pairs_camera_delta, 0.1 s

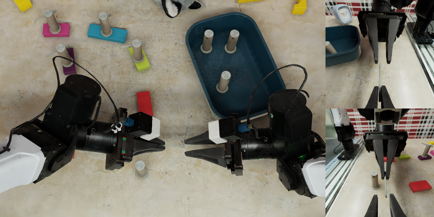R 55 73 771, -98 8 18, -1 -93 36, 15. L -10 69 777, 91 18 38, -3 93 -36, 4. Camera 853, 0 -36 -93

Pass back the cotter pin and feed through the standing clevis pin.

R: position x=-10 y=-2 z=+5 rotation rx=+0.1 ry=+1.4 rz=+1.1 grip=+1 | L: position x=+0 y=+0 z=+0 rotation rx=-0.1 ry=-0.1 rz=-0.2 grip=-4
